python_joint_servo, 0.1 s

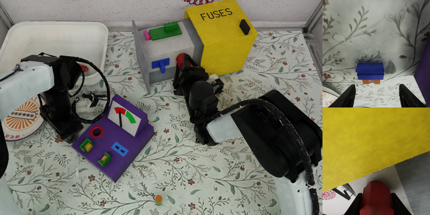R joints 30 130 59 67 20 116, 506 -70 106, 98 19 -2, -9 40 -91, 38. L joints -7 115 80 -69 -9 35, 310 287 34, -20 18 -96, -71 -71 1, 61. Camera 15 5 708, 49 -1 -87, -1 -100 0
right.servo_j([0.528, 2.266, 1.030, 1.175, 0.358, 2.020])
right.gripper.move(0.038)
left.servo_j([-0.125, 2.014, 1.399, -1.206, -0.153, 0.614])
left.gripper.move(0.061)

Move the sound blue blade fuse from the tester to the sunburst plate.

right.servo_j([0.524, 2.258, 1.038, 1.150, 0.344, 2.029])
right.gripper.move(0.000)
left.servo_j([-0.140, 1.997, 1.447, -1.249, -0.144, 0.602])
left.gripper.move(0.062)
